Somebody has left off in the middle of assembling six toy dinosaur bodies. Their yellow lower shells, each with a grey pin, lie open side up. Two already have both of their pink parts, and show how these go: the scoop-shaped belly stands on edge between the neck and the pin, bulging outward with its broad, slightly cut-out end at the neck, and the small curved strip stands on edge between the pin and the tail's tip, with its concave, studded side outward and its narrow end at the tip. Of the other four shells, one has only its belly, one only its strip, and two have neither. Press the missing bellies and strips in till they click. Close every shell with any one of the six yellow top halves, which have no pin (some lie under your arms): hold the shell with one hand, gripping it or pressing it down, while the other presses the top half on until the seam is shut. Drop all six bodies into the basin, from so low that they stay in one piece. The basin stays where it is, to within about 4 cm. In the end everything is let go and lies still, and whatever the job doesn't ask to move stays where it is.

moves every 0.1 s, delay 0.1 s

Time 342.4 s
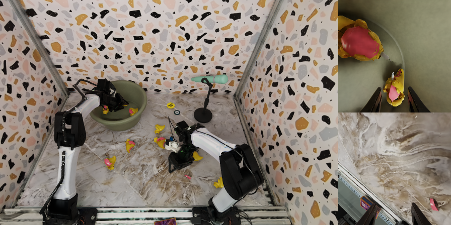C549 R509702336460588473577548542049 L440703439551574545573436524033

L505509507500499494493
L505517510500499493500
L505521510499499495500
L506518510499499496500
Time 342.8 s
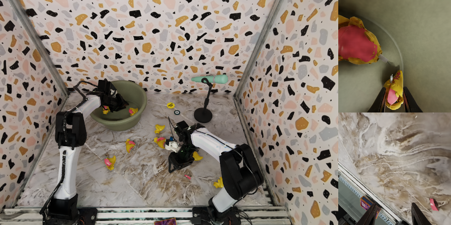C549 R509702336460588473577548542049 L442706440554572544570433525024

L507509511
L508503512503499498500
L507502511503499498500
L508505509
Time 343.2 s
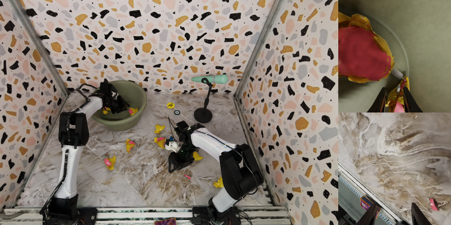C549 R509702336460588473577548542049 L442711442554572544568432527024

L507506507
L506505506
L504502506
L502500506
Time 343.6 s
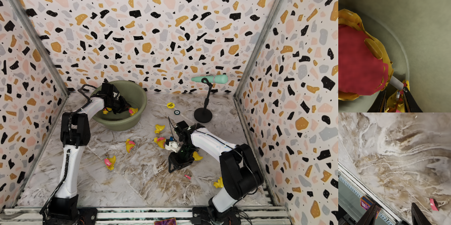C549 R509702336460588473577548542049 L444712443555571544568432527024

L502499505
L502500504
L502501504
L501501503
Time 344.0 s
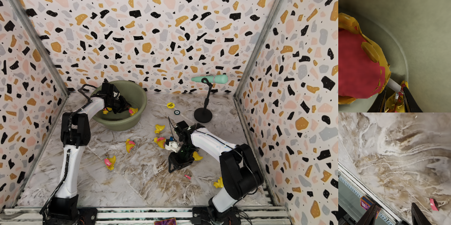C549 R509702336460588473577548542049 L444712444555571544568431526024

L501501502
hold
hold
hold
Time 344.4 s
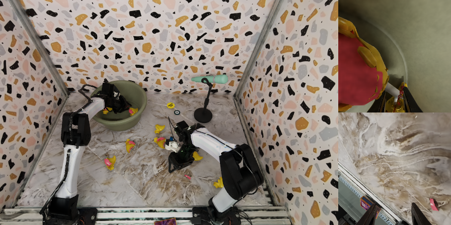C549 R509702336460588473577548542049 L444712444555570545567431526024

hold
L500501500500501501477
L500501500500501501477
L500501500500501501493
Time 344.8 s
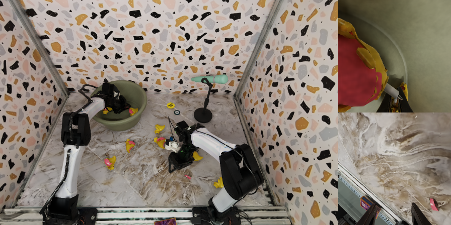C549 R509702336460588473577548542049 L445712445555570545567431526006

hold
L499501498
L499501498
L499499496498500501498
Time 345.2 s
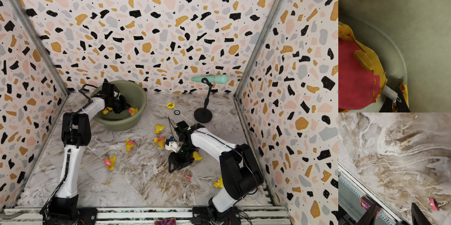C549 R509702336460588473577548542049 L445712445555570545567431525004

L498497494497500501498
L497489492496500500498
L497481492496500500498
L496469492
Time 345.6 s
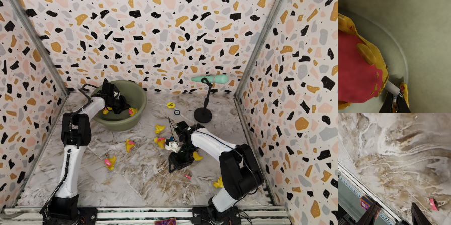C549 R509702336460588473577548542049 L444712443555572543568432527004

L496459492
L495450491499500500498
L496439490
L498424495504500499498
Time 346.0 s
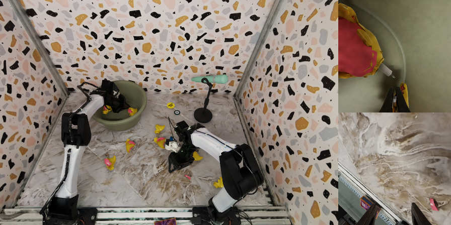C549 R509702336460588473577548542049 L444707441555574539569434530004

L498421496507501499498
L504423487508503498498
L510430477507505498498
L521443451502508498498
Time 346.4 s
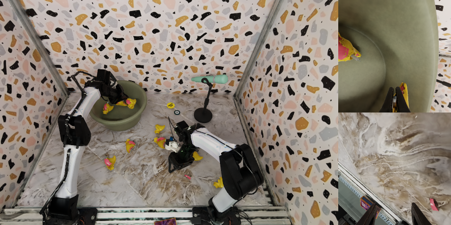C549 R509702336460588473577548542049 L444690443555571544569432525004

L529449433500510498498
L538453419500512497498
L541450422504513496498
L540452426506512496498
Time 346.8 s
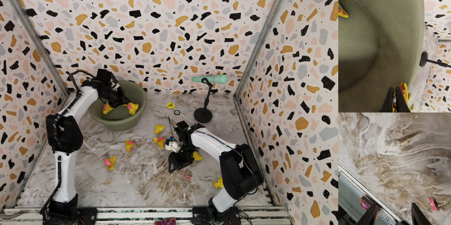C549 R509702336460588473577548542049 L453678420559573534571433522004

L538458429507512496498
L538469429506512496498
L539478429506512495498
L539494431506511494498
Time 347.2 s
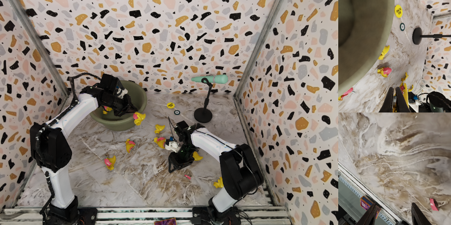C549 R509702336460588473577548542049 L466669396564572527573432509004

L538506434506510494498
R499501503502513491500 L535522441505508493498
R498502507503527483500 L533532449506507493498
R486496505510539478500 L528544458506505493498
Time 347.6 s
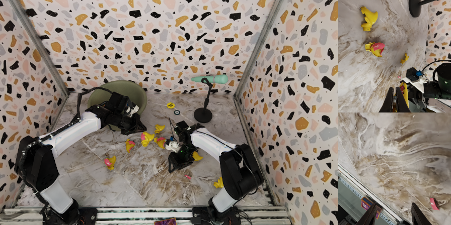C549 R509703336462589474581545538049 L479676371569570516572430498004

R476490503518546478500 L526550464506504494498
R466484500524551486500 L520553471506503494498
R463482501527556495500 L517554476505502495498
R465486501525553505500 L511548487504500496498
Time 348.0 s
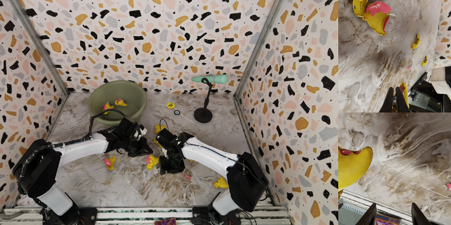C549 R499700331476597497596525514049 L485698353571570508571430492004

R466489502523548512500 L506545494502499498498
R474499508518537512500 L502528501502498498498
R480505514514527511500 L500517503503497498498
R488507519511519507500 L499506504503497498498
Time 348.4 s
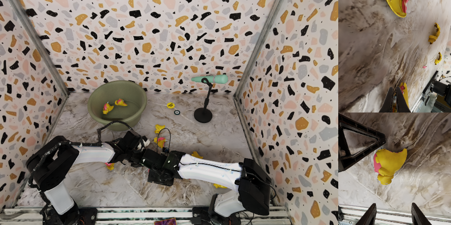C549 R490700326475595521595528485049 L487712349571571505571430491004

R493509519508513504500 L498504503502497499498
R495504517507509503500 L497503502501497499498
R496500514507506503500 L496504500
R497497512507504502500 L496504500
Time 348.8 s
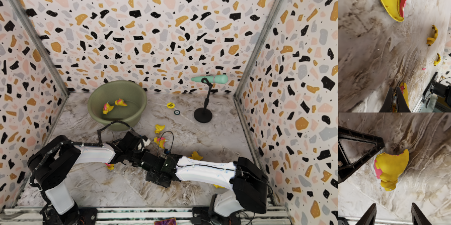C549 R488703328476594526592530475049 L488712350572569507569429489004

R498497511507503502500 L495505499499497501498
R499498511507503501500 L496504499
R499498511506503501500 L498501501
R499497509505503501500 L498501500
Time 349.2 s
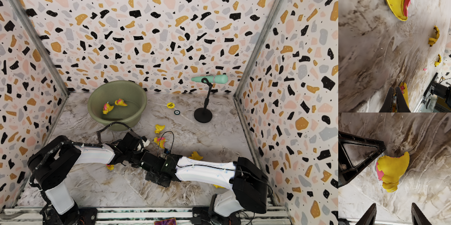C549 R488703329476593528591532475049 L487713350572569508570429491004

R499497507504502501500 L498501500
R499498504
L498501500
hold
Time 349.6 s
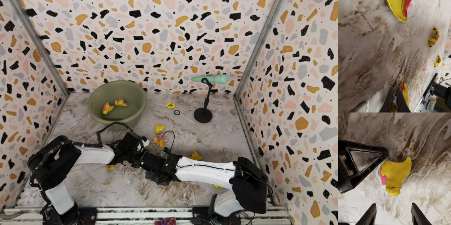C549 R488702331475591532591533474049 L487713350572569508569429491004

hold
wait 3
R496502500499499503500
R491503502499498507500
R492508504498499508500
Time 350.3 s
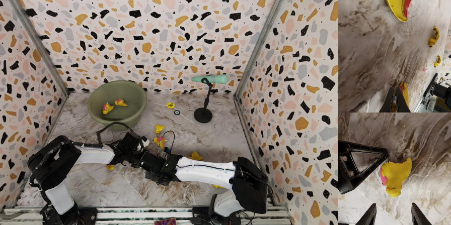C549 R488702331475591533591534474049 L487713350572569508570429491004

R493511506498499508500
R493511506498499506500
R490510504499498505500
R489510502499498503500
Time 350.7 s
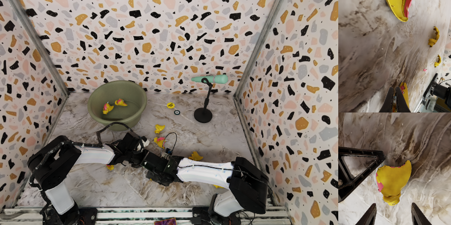C549 R488707333471590532588538472049 L487713350572569508570429491004

R490511501499497502500
R492511500498497501500
R493511499498497501500
R494509498498497501500
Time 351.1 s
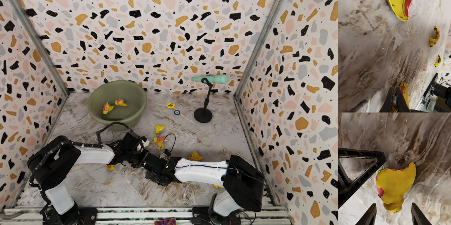C549 R486710333470590532588539472049 L487713350572569508570429491004

R496508498
R496505498
R496503498
R496502498
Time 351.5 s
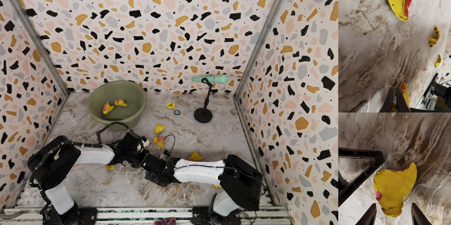C549 R486711333470590531588539472049 L487713350572569508570429491004

R497503498
R497503498
R498502498
hold
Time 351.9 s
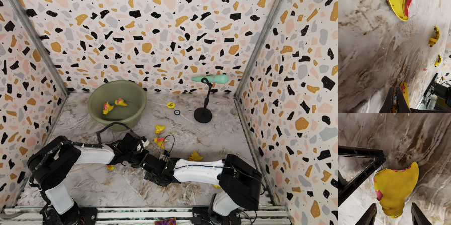C549 R485712333469590530588539473049 L487713350572569508570429491003

hold
hold
hold
hold
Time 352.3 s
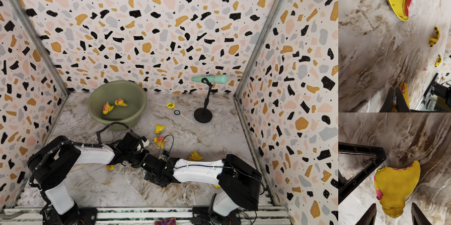C549 R485712332469590529588539474049 L487713350571570508570429491003

R500501501
hold
R500501501500501499460
R500500501500501499460
R500500501500501499469
R500500501500501499470
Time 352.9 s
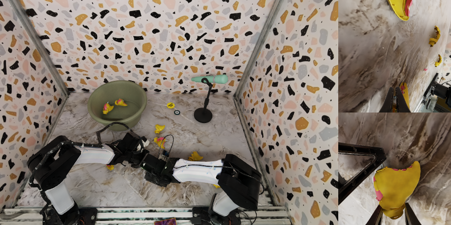C549 R485712332469590529588539474031 L487713349571570508570429491003

R500500501500501499470
R502499500
R504499499500501498490
R505496499
R506493498
R507490498
R507487497
